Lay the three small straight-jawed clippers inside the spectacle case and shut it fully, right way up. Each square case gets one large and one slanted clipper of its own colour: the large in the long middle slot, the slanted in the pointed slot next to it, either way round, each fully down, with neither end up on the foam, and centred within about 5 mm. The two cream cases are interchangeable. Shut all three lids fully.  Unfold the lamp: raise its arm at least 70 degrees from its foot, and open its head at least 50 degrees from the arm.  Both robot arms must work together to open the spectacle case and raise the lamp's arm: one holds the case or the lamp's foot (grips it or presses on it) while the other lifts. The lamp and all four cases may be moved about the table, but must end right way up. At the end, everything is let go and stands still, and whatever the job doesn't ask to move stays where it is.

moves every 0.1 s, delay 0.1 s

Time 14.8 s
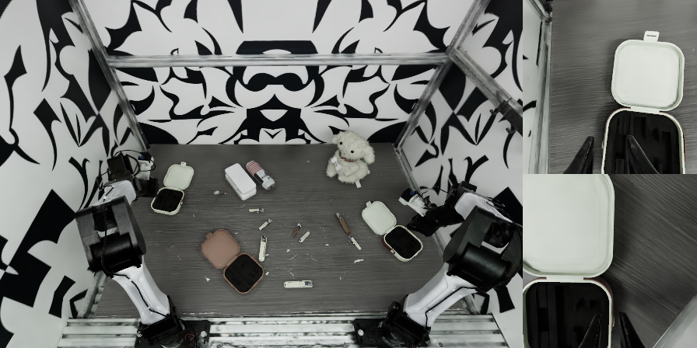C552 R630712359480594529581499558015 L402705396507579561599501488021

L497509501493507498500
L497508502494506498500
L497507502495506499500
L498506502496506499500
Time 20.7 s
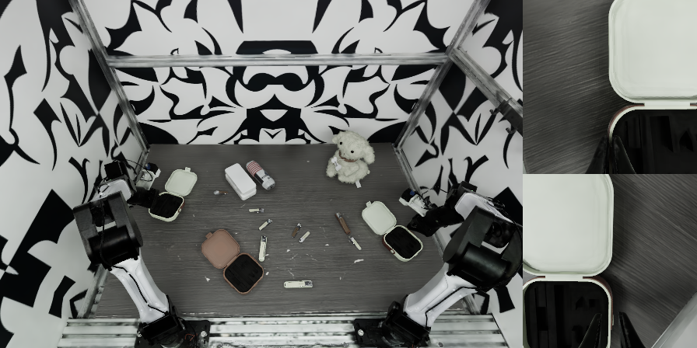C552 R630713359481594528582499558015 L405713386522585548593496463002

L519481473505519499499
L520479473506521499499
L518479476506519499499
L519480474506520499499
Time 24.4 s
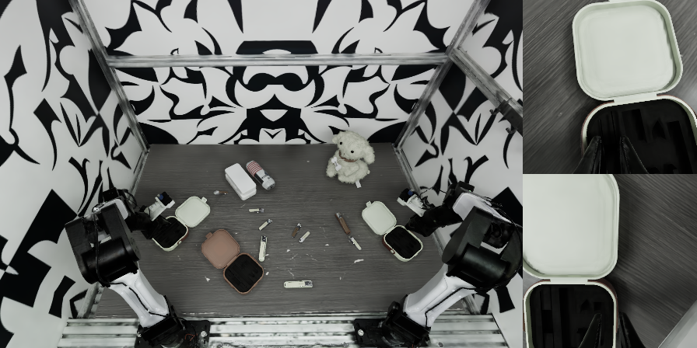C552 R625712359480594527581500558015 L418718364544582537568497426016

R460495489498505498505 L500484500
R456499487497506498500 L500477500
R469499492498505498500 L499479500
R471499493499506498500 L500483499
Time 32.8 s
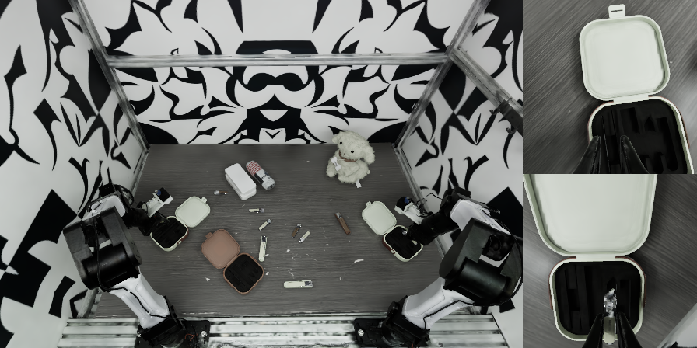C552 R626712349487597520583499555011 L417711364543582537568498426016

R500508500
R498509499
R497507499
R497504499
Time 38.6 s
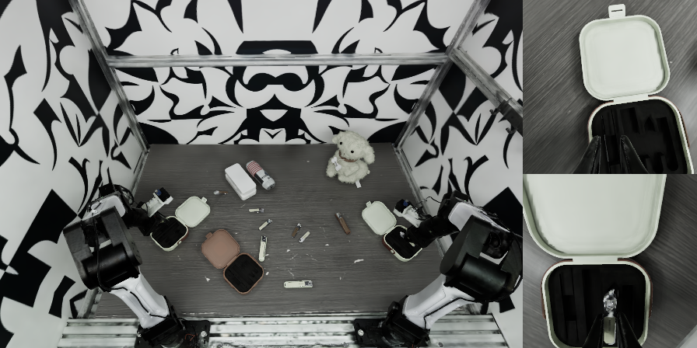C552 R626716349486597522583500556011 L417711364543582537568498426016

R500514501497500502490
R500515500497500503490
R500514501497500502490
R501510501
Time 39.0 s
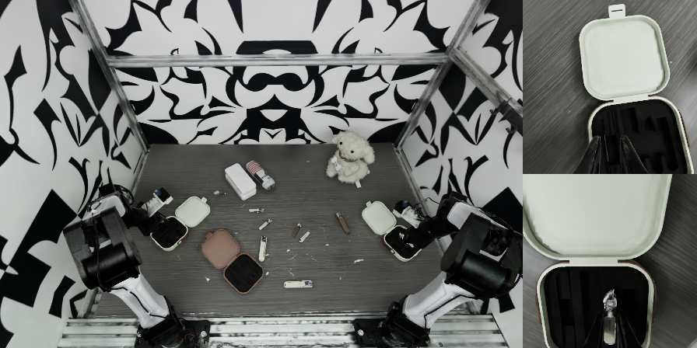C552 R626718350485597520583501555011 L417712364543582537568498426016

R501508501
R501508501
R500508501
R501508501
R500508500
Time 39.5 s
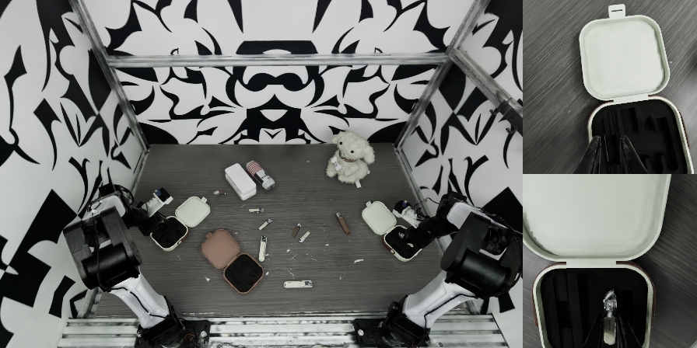C552 R626718350485597520583502555011 L417712364543582537568498426016

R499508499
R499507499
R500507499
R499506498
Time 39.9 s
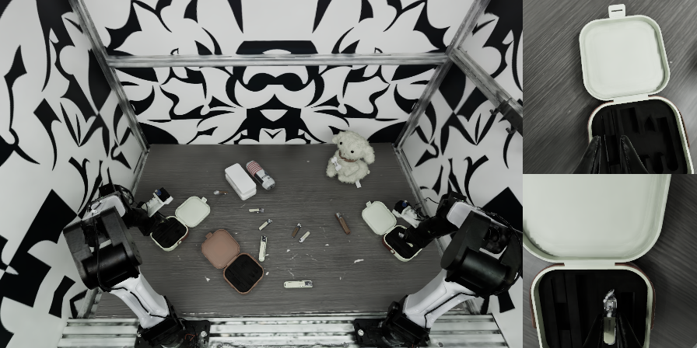C552 R626720350484597519583503555011 L417712364543582537568498426016

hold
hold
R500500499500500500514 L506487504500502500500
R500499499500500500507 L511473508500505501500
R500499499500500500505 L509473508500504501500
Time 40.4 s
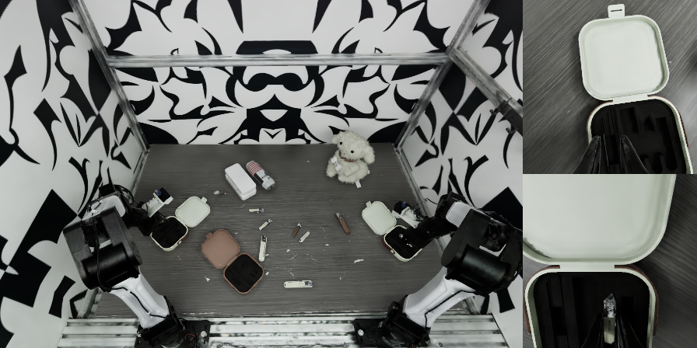C552 R626721350484597519583503555019 L419709365544582536566497425016

R500493501 L517478517501508503500
R501487501 L525487520499511503500
R501483501 L532491525499515504500
R501478502 L533495528498516505505
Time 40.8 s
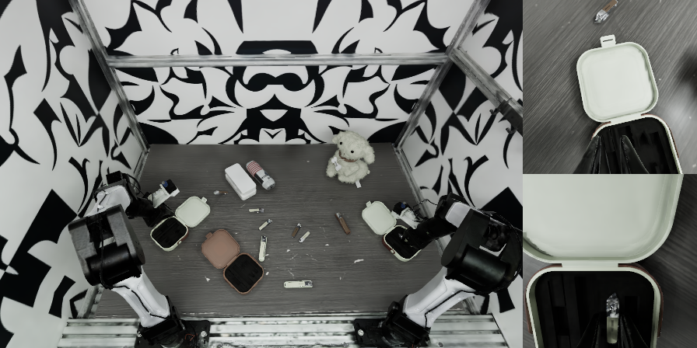C552 R625720349483597517583505555018 L428705372547583530556499417017

R502474503 L531498526498515506505
R502471503 L530498526498515506500
R502475503 L529498526498515506500
R502480503 L529498527498515506500
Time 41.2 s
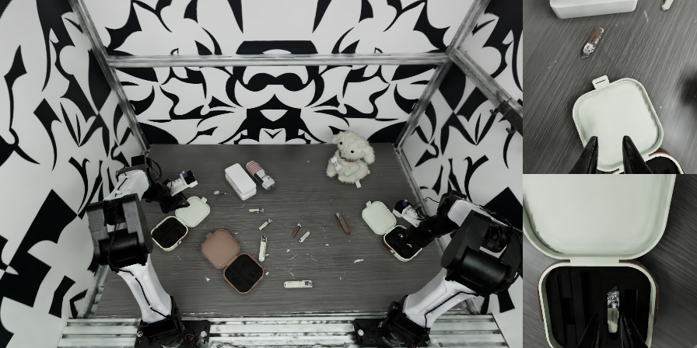C552 R625717349483597517583505555018 L437705381548585522543500410020

R502485503 L529498525498516507500
R502486503 L531498524498516507505
R503486504503500499500 L531498523497516507505
R503486505503500499500 L530499522497516506500
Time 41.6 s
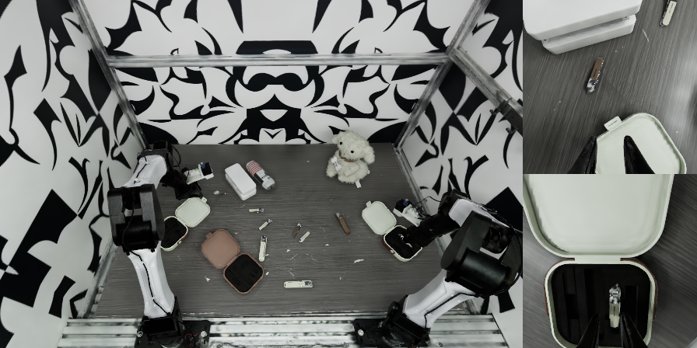C552 R625715349483597517583505555018 L450705393546588513525501403024

R503488504503500499500 L529502520497516506500
R502492502 L526505515496515506500
R500497500 L522506511496513506500
L517505507496511505500
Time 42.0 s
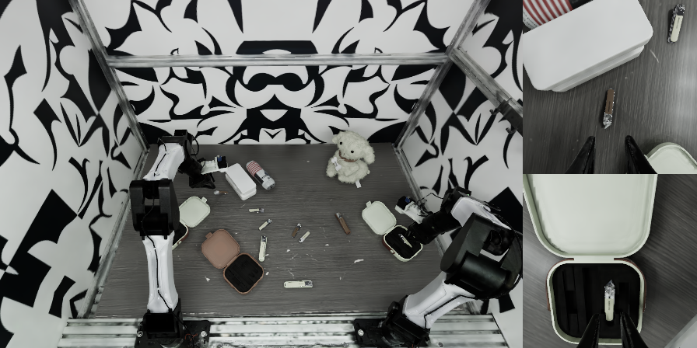C552 R626713350484597519583503555018 L458706401545589507512502401024

L509508500496507504500
L503510496496504503500
L500512494497503503500
L500512497498502502500
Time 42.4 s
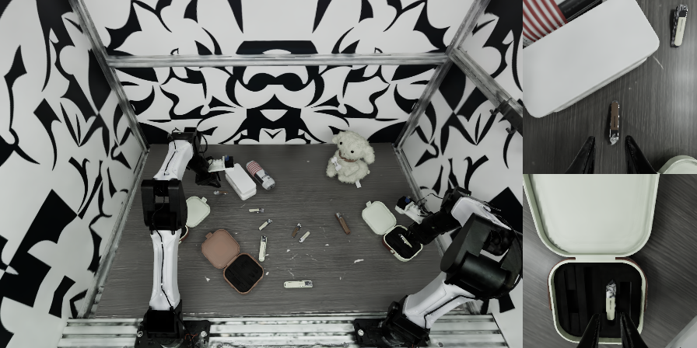C552 R626713350484597518583504555018 L461709402543590503507500400024

L501513497498502502500
L502515499499502502500
L502515500499502502500
L502514500500502502500
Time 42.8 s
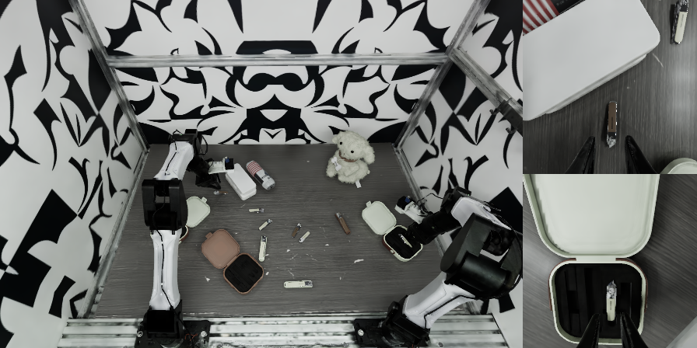C552 R625713350483597519583504555018 L461711401543590501506498400024

L502511501500502502500
L501508500500502502500
L501504501
L501503501
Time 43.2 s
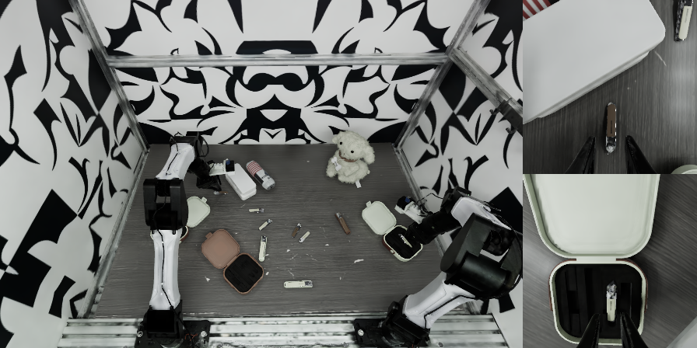C552 R625713350483597519583504556018 L461713401543590501506498400024

L501503501
L501503501
L501502501
hold
L500498502
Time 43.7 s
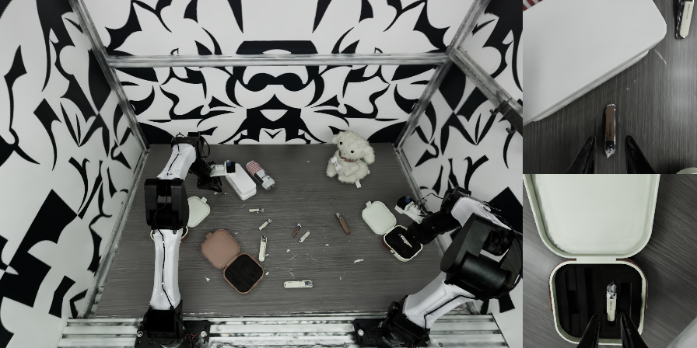C552 R625713350483597519583504556018 L461714401542591500505497400024

L499498502
hold
hold
hold
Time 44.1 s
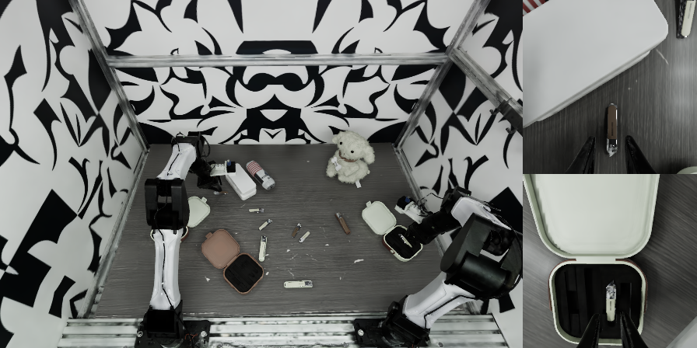C552 R626713350483597519583504556018 L461714402542591500504499400025

L500506500500501500500
L501511499
L501514499
L501515497499502500500
L501515497
L501515497
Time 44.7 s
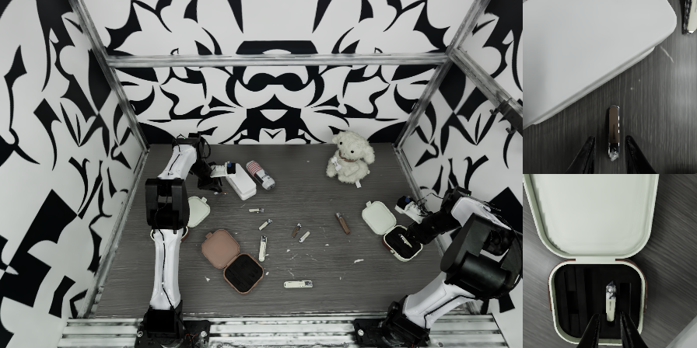C552 R626713350483597519583504556018 L461717402541591501503499400025

L501515496
L501516496
L501514497
L501511497
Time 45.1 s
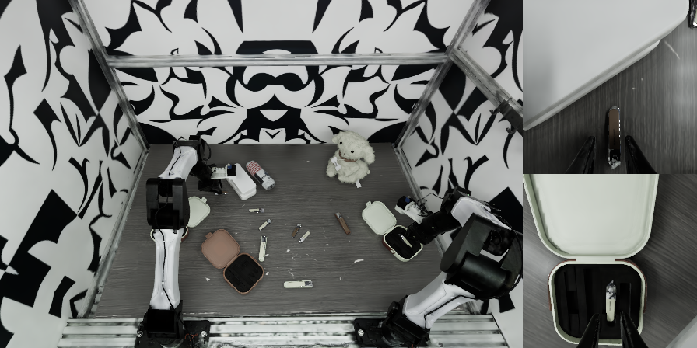C552 R626713350483597519583504556018 L461719402541591500502499400025

L501508496
L501506495
L501506495
L501505495
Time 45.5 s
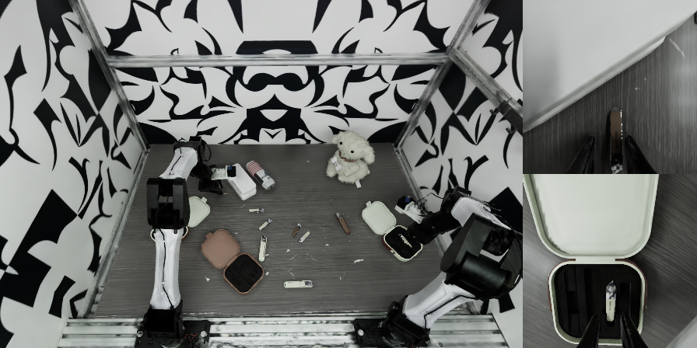C552 R626713350483597519583504556018 L461720402541591500502499400025

L501503496
L501501498
hold
hold
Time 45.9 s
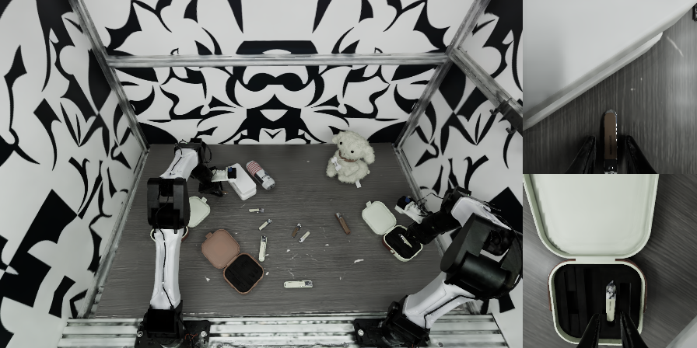C552 R626713350483597519583504556018 L462722401541591499502498400025

hold
hold
L500499500501500500476
L500499500501500500476
L500498500500500500491
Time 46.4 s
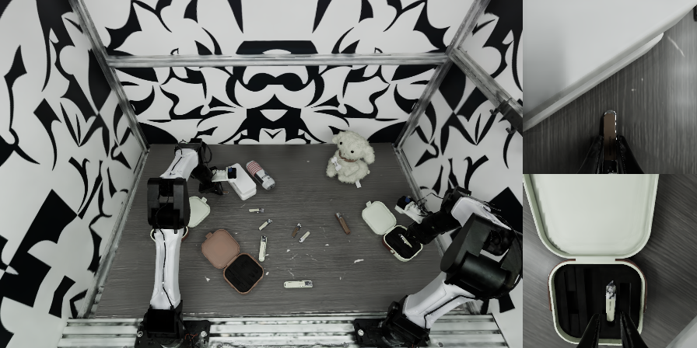C552 R626713350483597519583504556018 L462722401541591499502498400011

L500498500500500500490
L500498500500500500490
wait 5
L500479500
L500460500
L505449488501503500490
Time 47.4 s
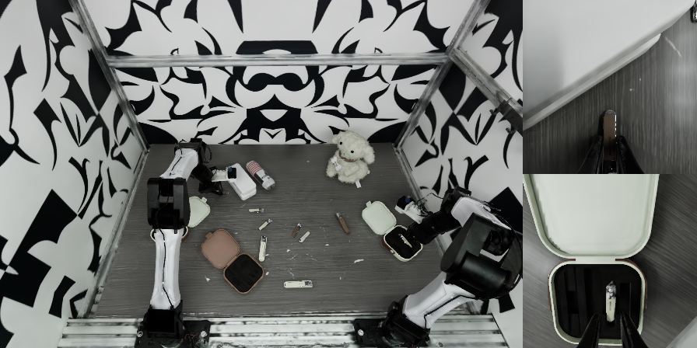C552 R626713350483597519583504556018 L462718401541591499502498400011

L509449473500507500490
L514465455498511500490
L516475452500513500490
L516485453501513500490
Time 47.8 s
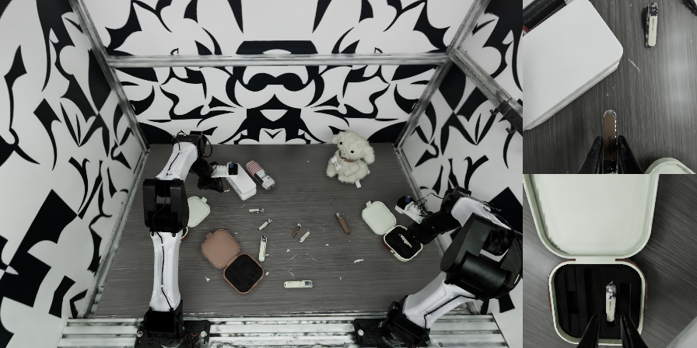C552 R626713350483597519583504556018 L466708390541591493493496400011

L510490473503509500490
L509492479505509499490
L510493477506510499490
L513493466505512499490
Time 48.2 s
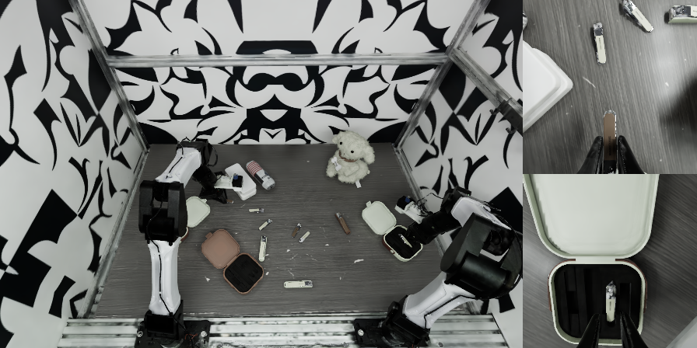C552 R626713350483597519583504556018 L470708377540591486481493402011

L511489477506510499490
L512489479507510499490
L511491476506510499490
L513494465504512499490
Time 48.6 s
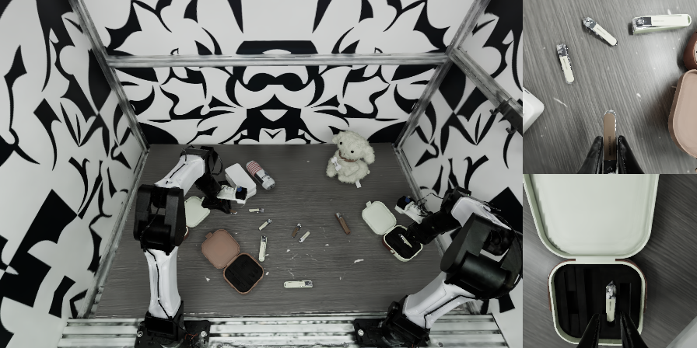C552 R626713350483597519583504556018 L473707368539591484472495404011

L511493475504509499490
L511492476505509499490
L511494474505510499490
L513495464504512499490
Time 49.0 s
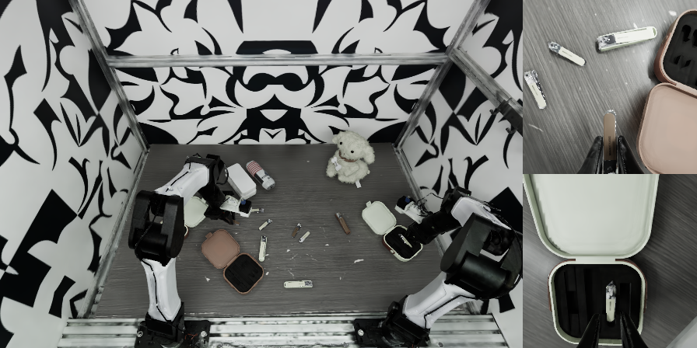C552 R626713350483597519583504556018 L477706358537591480462495408011

L511494474504509499490
L510494475504509499490
L511495474504509499490
L513497464503511499490
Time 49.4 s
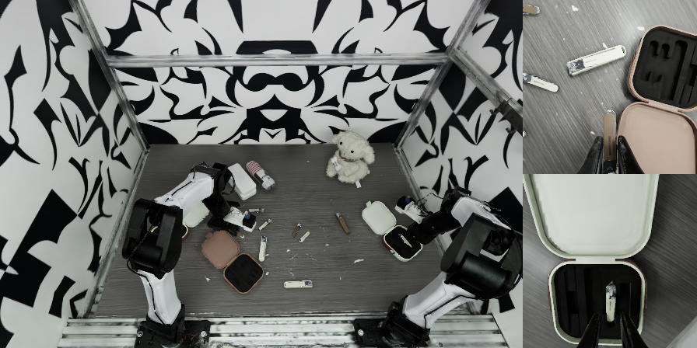C552 R626713350483597519583504556018 L482706345535591476450496414011

L511495474503509499490
L510495475503508498490
L511496473503509499490
L512498465502510499490
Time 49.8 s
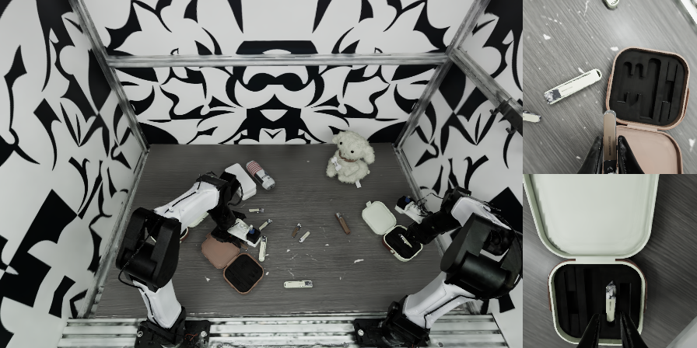C552 R626713350483597519583504556018 L486705335532591473441497420011

L511497472502508499490
L508503480502505498490
L506508486502503499490
L506511487502503499490
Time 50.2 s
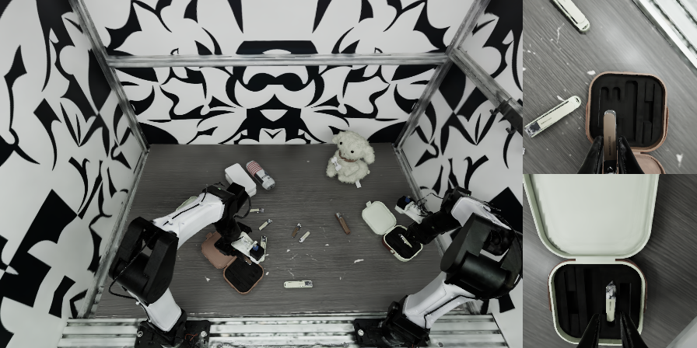C552 R626713350483597519583504556018 L488707327530591470435497424011

L507509489502503498490
L505504497503501498490
L503504501503499498490
L503505503502499498490
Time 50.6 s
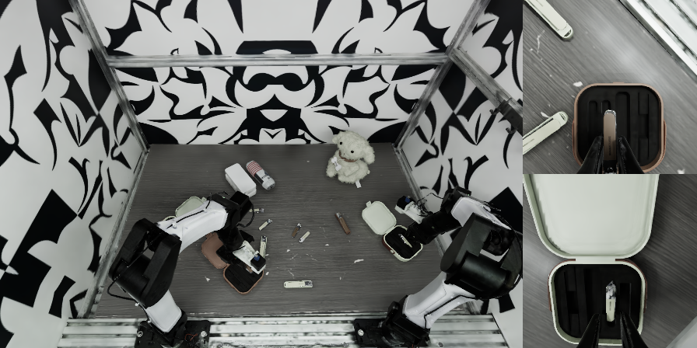C552 R626713350483597519583504556018 L490710324529591470431498427011

L502507501
L502507501
L502509501
L502510500
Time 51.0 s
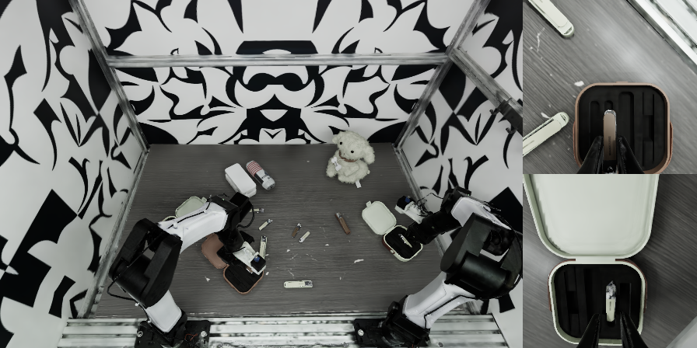C552 R626713350483597519583504556018 L490712324530591471431500427011

L501508500
L501506500
L501505500
L501504500
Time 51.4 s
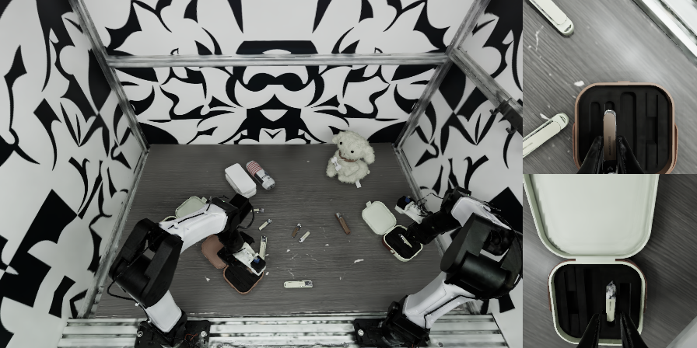C552 R626713350483597519583504556018 L490713325530591472431501427011

L500504499
L500504499
L500503499
L500502499
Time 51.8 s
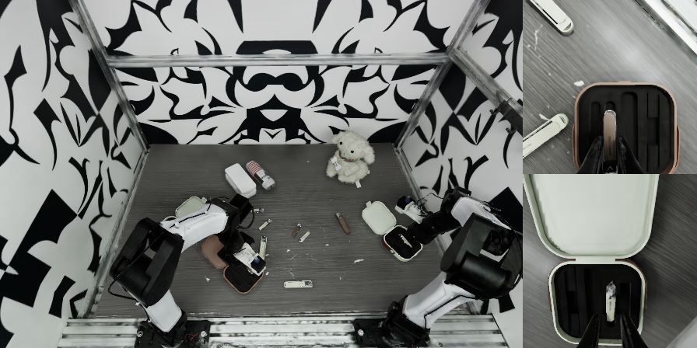C552 R626713350483597519583504556018 L490714324530591471431500427011

hold
hold
hold
hold
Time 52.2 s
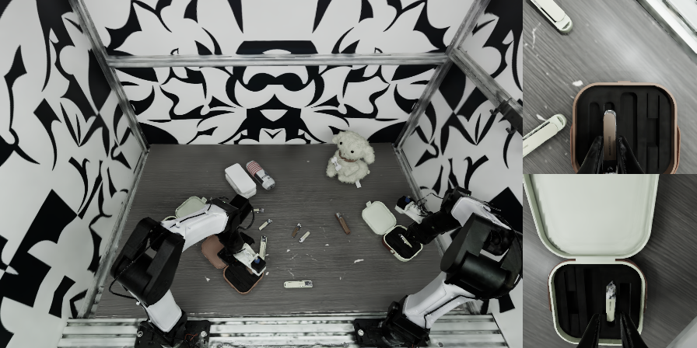C552 R626713350483597519583504556018 L490714324530591471432499427011

L503502499
L504504499500502500490
L504504499
L504502499
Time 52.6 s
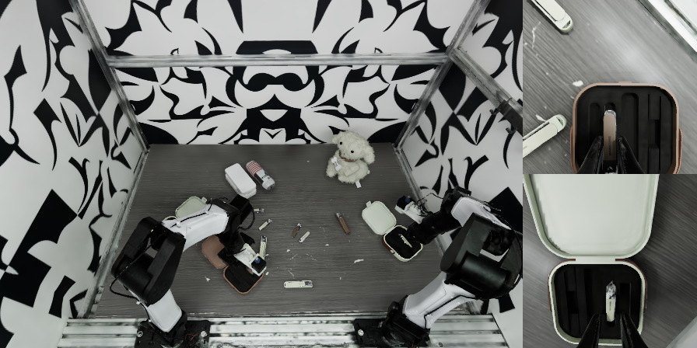C552 R626713350483597519583504556018 L490715324529591471432499427011

L503500500
L502499500
hold
hold
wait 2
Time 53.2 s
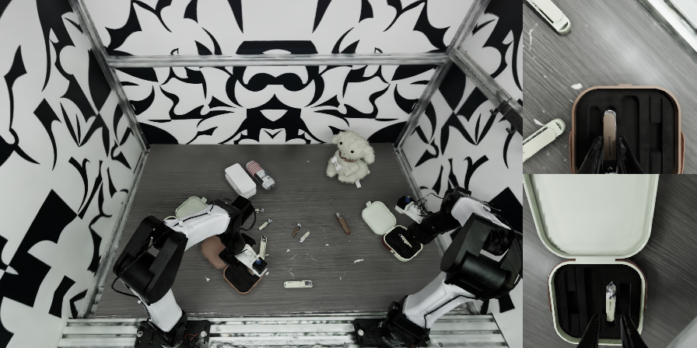C552 R626713350483597519583504556018 L491715324529591471431499428011

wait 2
L501502501
L501504502
L501506502499500500490
L500508501
L500508500498500501490
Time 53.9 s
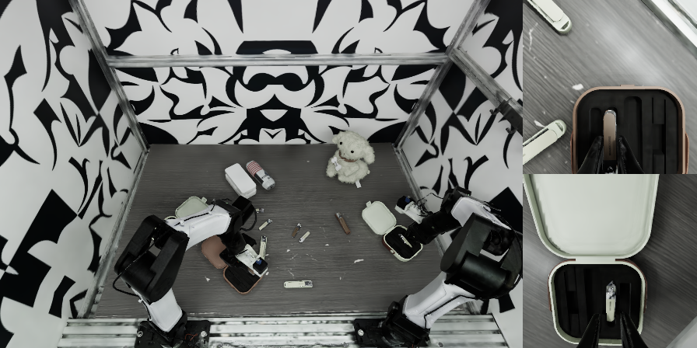C552 R626713350483597519583504556018 L491717324529591470431498428011

L500507500
L500507500498500501490
L500507500
L500505500
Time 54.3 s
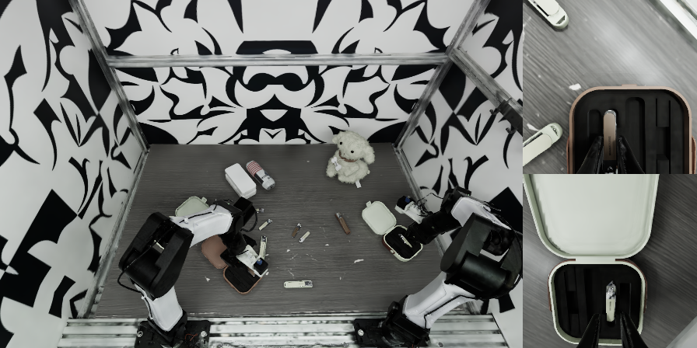C552 R626713350483597519583504556018 L491719324528591469431496428011

L500502501
hold
hold
R488493504500502499500 L500501500499500500514
R476486508500504499500 L500501500499500500507
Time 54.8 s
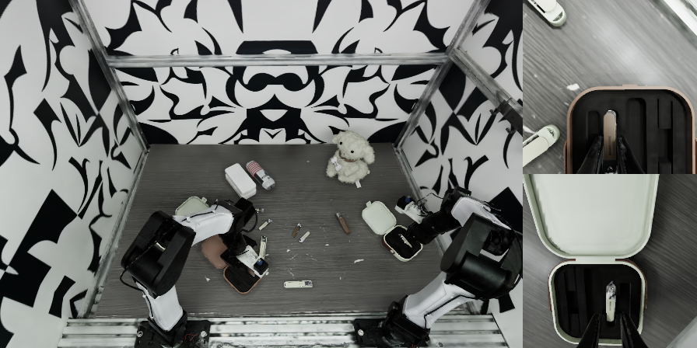C552 R624713351483597519583504555018 L491719324528591468431496428016

R464486512501506499504 L500492500500500500505
R458487513502508499500 L500483501
R459492511501510499500 L500476501
R460498510500511499500 L498468502500498500500
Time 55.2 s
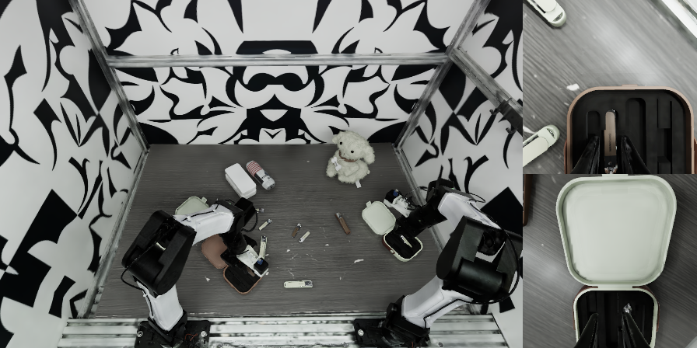C552 R610710355484597519585504553021 L492717325528591468431496428018

R461499511500512499500 L496463502500497500500
R463498512502513498500 L494462502500495500500
R464496513503513498508 L489468507500490501500
R464496514503513498508 L483473512499485501500
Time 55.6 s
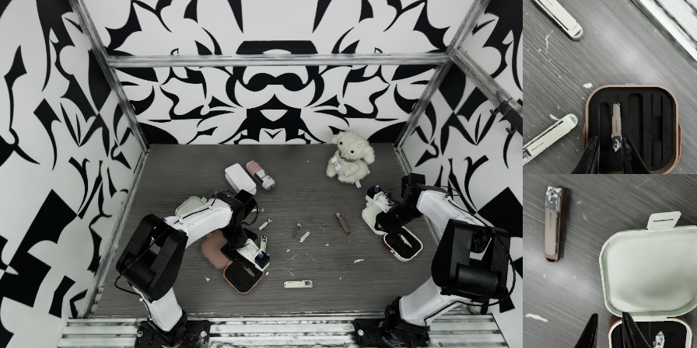C552 R597710359485597519588504548026 L491708327530591471434497425018

R465496515503513498500 L481478516499482502500
R464496516503513498500 L482479518500481502500
R464496518504514498500 L484478519501481502500
R465496521504514498500 L484478519501481501500
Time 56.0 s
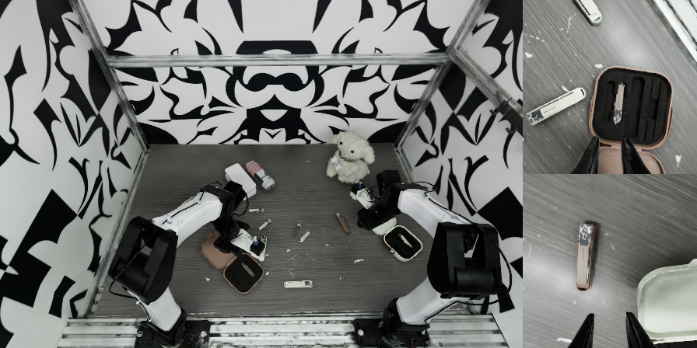C552 R585710361488597520591503542028 L487705332533591475446496416018

R470506521504513498505 L481477523502478502500
R474515520504512498505 L478475527502475502500
R486513515503509498500 L477473529502473502500
R494507511504507499500 L476473531502471502500
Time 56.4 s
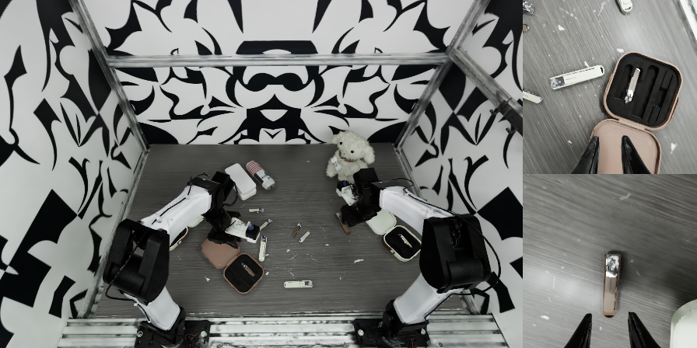C552 R575714365490597520594502535032 L481699341537591483466496406018

R501500509504505499500 L475473530502471502500
R502498508504504499500 L475474530501471502500
R501498505503502499500 L474473531502471501500
R501498505503502499500 L474473531502471501500
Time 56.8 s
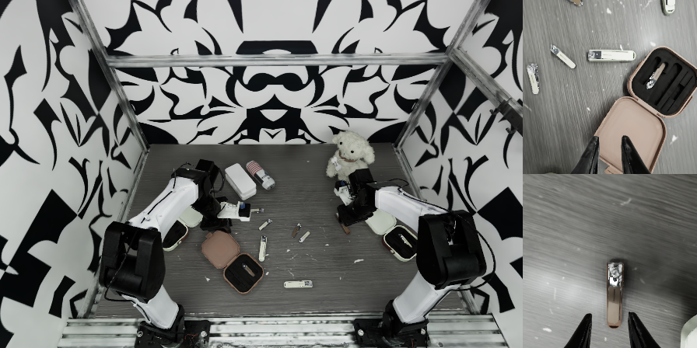C552 R575714366491597522595502532032 L475693350541591495493497400018

R501498504503501499500 L480481521501478501500
R500499503 L482483519501480502500
L483484518500481502500
L482483521501481502500
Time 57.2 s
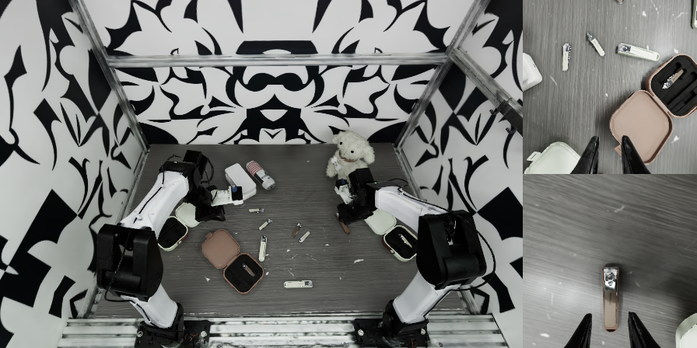C552 R575714368492597524595500530032 L470687357542591504515497401018

R499500498 L485488517501485502500
R500500497 L486493513500487502500
R500500498 L487495512500488502500
L486494513501488502500
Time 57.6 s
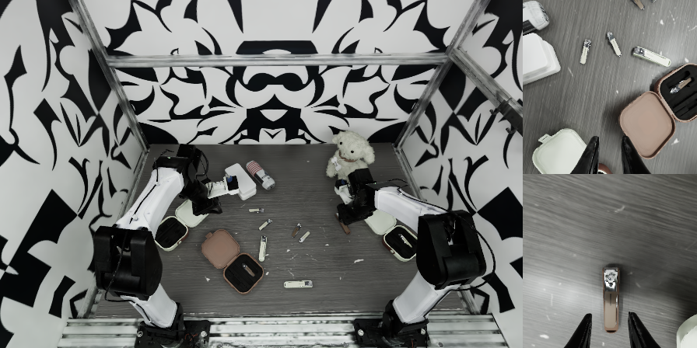C552 R575715367493597524595500531032 L467685360542590508526497404018

R500498500 L486493514501489502500
R500498500 L487493513501490502500
R500498500 L488493513502490503500
R500498500 L488494512501490503500
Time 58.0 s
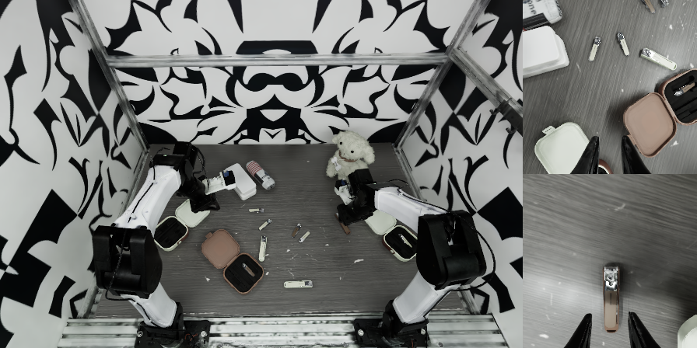C552 R575715367493597524595500531032 L466684362542590511532496405018

L488494511501491503500
L489495510502493502500
L490497508502494502500
L492498506501496503500
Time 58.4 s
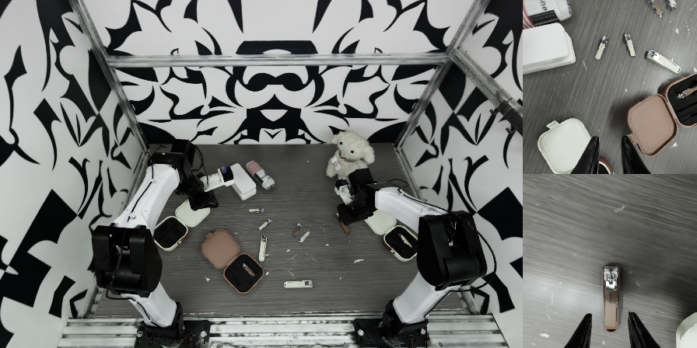C552 R575714368492597524595500531032 L465683364541590512537496407018

L493498506502496503500
L492498506502497503500
L493498506502497503500
L494497506502497502500
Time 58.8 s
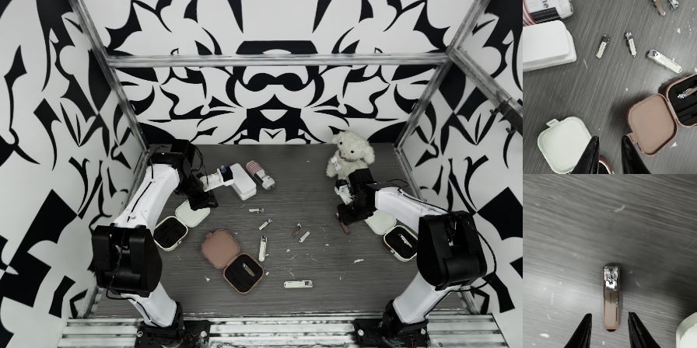C552 R575714368492597524595500531032 L464683364540591513538496408018

L495497505502498501500
L497498504
L499499503
L500499502
